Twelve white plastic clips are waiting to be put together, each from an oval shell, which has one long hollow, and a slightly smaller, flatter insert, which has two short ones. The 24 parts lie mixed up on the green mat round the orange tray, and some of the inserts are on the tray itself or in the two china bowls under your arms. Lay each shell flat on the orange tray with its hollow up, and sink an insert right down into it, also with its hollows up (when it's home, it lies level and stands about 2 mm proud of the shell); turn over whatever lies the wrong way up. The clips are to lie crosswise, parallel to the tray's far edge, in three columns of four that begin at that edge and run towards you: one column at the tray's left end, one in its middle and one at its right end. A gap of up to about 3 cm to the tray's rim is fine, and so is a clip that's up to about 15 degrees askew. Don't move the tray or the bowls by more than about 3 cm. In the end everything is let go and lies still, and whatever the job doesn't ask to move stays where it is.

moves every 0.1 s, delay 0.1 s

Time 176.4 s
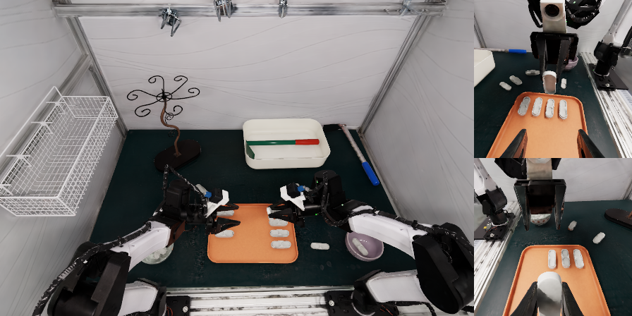C549 R526676343403525501502506600023 L504674341598516508509496400051

R486457497507500523500 L504487500505501486500
R486466497506500521500 L507490499505501487500
R486472497505500517500 L509491497505501489500
R489471500507501514500 L509490497506501491500
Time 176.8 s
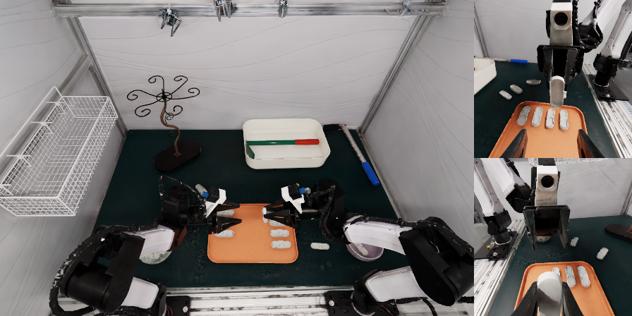C549 R522673342401511501502508600023 L505673343600506508508495400051

R490471501508501511500 L509490497506500494500
R491475501507501508500 L508494498504499496500
R490480500506501506500 L508498498503499498500
R492482500505501505500 L506501500502499498500
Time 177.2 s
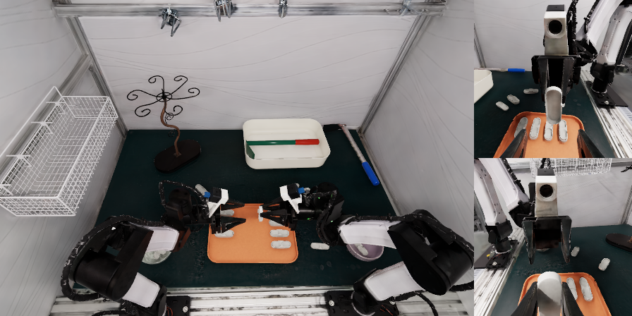C549 R519670342400505501502506600023 L508670341600501506506498400051

R493482502506501505500 L505502501
R493482503506501505500 L504501502
R494482503506501505500 L503499501503498499500
R495481502506500505500 L502499501503498499500
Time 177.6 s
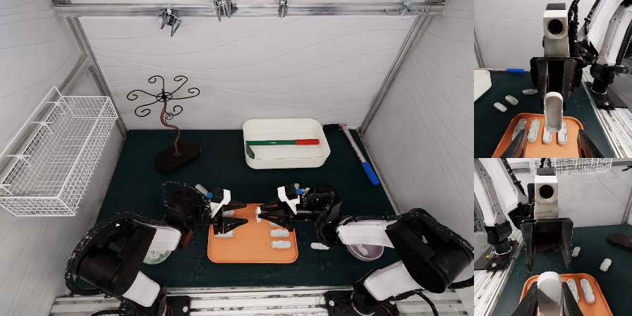C549 R518671341400505502502507600023 L510671341600501506506497400051

R496479503507500505500 L501499501503498499500
R497479502507500505500 L501499501503499499500
R497479502507500505500 L501499500503499499500
R497480502506500505500
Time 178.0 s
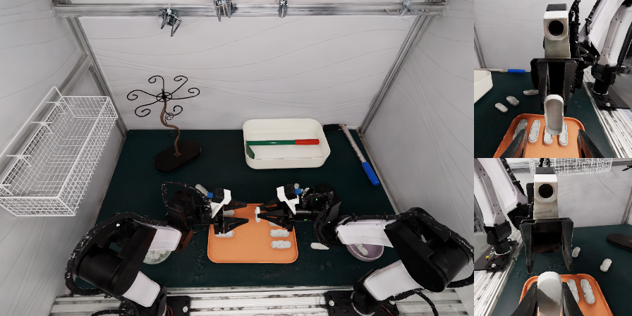C549 R518670342400505502502506600023 L510670342600500507507498400051

R497482501506500504500
R498486500504500503500 L500502500
R500492499503500502500 L499503499
R501494500 L499503499
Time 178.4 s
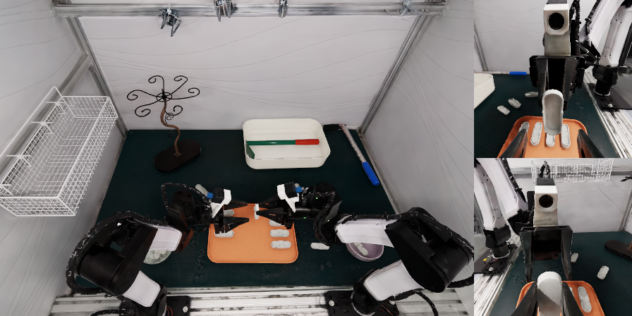C549 R517667342400502502502502600023 L510670342600500507507500400051

R501497500 L499503499
L500502499
hold
hold
